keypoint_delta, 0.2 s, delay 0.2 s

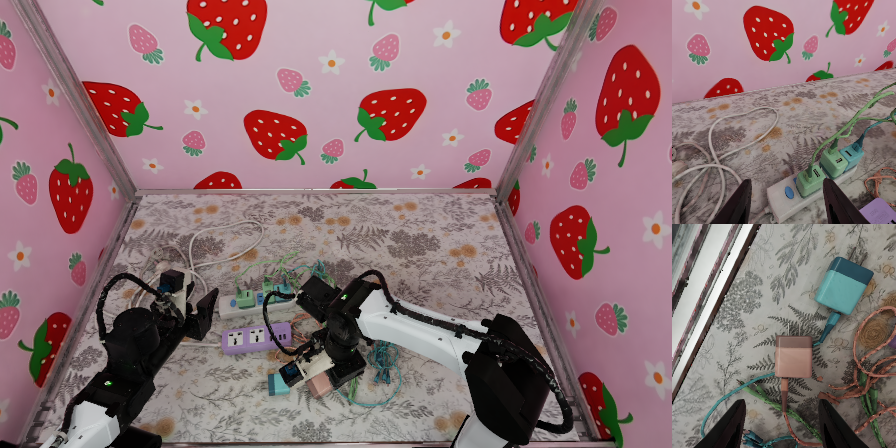R -13 791 279, -21 97 -15, -51 2 86, 55. L -275 700 411, 28 24 93, 96 1 -29, 53. Camera 887, 0 76 65, 100 0 0

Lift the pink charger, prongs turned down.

R484510503503501499495499505 L501490499510494497502494503
